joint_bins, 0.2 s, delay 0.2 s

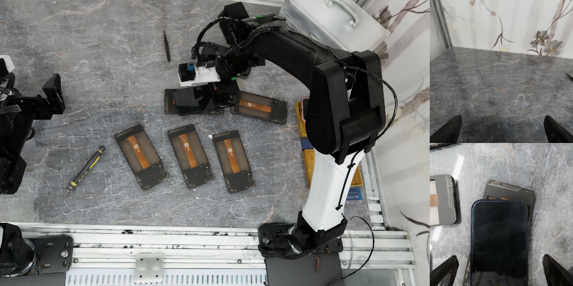R joints 19 122 91 -54 -26 -82, 372 -91 46, -8 43 -90, 97 22 2, 93. L joints 1 93 12 68 4 -5, 366 294 98, 97 -7 -23, -5 -99 10, 94. Camera -8 10 707, 34 -17 -93, -6 -99 15

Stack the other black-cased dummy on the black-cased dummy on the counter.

128 128 128 127 128 128 255 128 128 128 128 128 128 255
